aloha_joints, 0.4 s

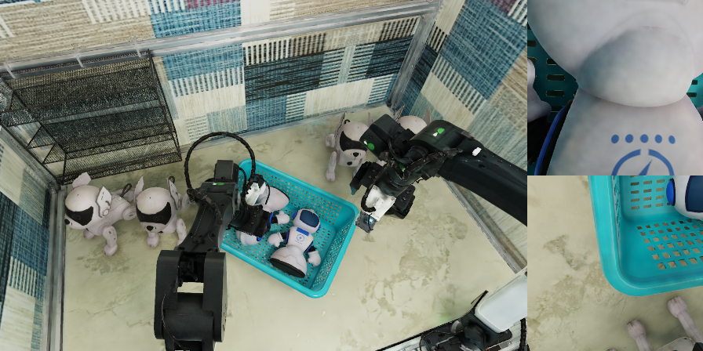R joints 23 95 91 -75 0 -105, 313 -178 174, 16 7 -99, 79 59 16, 85. L joints -21 123 94 -47 23 19, 408 77 37, 5 -44 -90, -68 -67 29, 74. Camera 35 182 823, 54 -19 -82, -32 -95 1
[-0.369, 2.148, 1.640, -0.821, 0.398, 0.327, 0.80, 0.395, 1.653, 1.589, -1.317, 0.007, -1.827, 0.92]

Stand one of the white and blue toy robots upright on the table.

[-0.368, 2.117, 1.707, -0.931, 0.399, 0.328, 0.36, 0.395, 1.653, 1.589, -1.317, 0.007, -1.827, 0.93]
